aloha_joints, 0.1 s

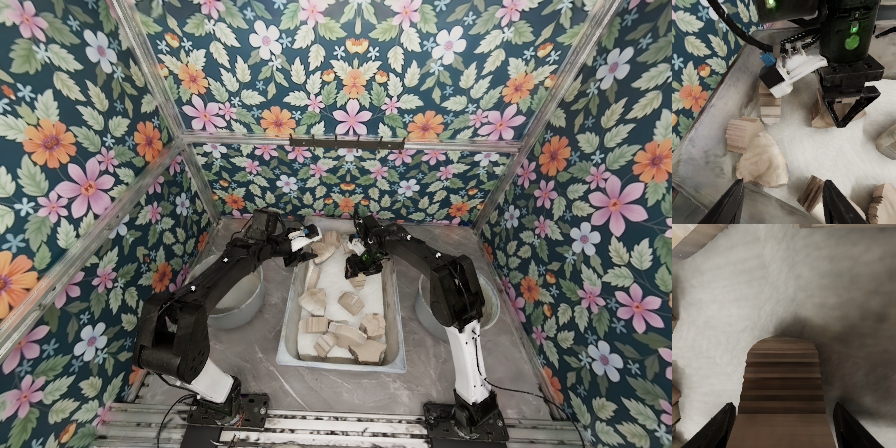R joints 29 127 106 -56 -17 8, 394 -25 79, 2 37 -93, 40 -85 -33, 65. L joints -11 89 67 -20 37 49, 392 123 217, 45 -70 -56, -89 -33 -31, 52. Camera -118 34 865, 69 2 -72, 4 -100 1
[-0.187, 1.559, 1.176, -0.347, 0.641, 0.863, 0.56, 0.514, 2.209, 1.848, -0.975, -0.305, 0.143, 0.70]

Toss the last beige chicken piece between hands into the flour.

[-0.187, 1.559, 1.176, -0.348, 0.641, 0.863, 0.58, 0.515, 2.211, 1.843, -0.971, -0.308, 0.143, 0.70]
